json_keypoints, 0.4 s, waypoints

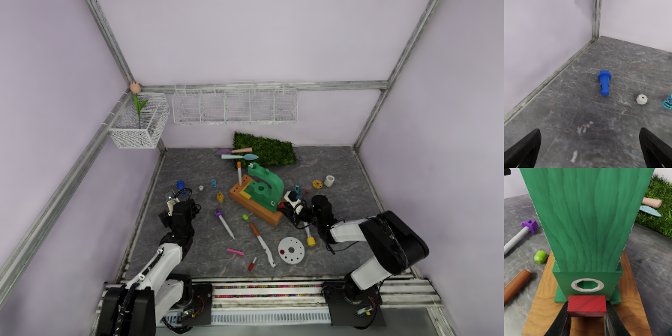R 316 -80 86, 55 75 -37, 81 -59 -1, 29. L 307 363 129, 79 44 -42, 49 -87 1, 91. Camera -113 59 888, 63 -1 -78, -2 -100 0
{"right": {"points": [250.1, -170.3, 130.4, 296.2, -65.8, 86.2, 335.9, -95.0, 85.9]}, "left": {"points": [211.9, 309.4, 179.6, 334.2, 314.2, 129.5, 279.6, 411.0, 128.8]}}

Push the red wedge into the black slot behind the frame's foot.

{"right": {"points": [250.8, -168.8, 118.4, 309.5, -73.3, 74.5, 325.5, -85.3, 74.3]}, "left": {"points": [212.0, 309.3, 179.7, 334.3, 314.3, 129.6, 279.6, 411.1, 129.0]}}
